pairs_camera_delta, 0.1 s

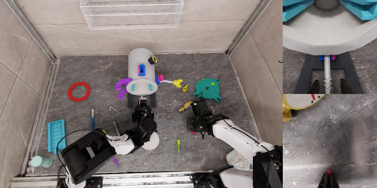R 270 163 842, 1 22 98, 100 4 -2, 6. L 6 49 810, -1 -76 65, 100 0 1, 28. Camera 838, 0 -45 -89

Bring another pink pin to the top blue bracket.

R: position x=-10 y=-1 z=-21 rotation rx=-3.5 ry=-1.5 rz=+3.1 grip=-6 | L: position x=-3 y=+16 z=-27 rotation rx=-0.4 ry=+2.0 rz=+0.8 grip=+1
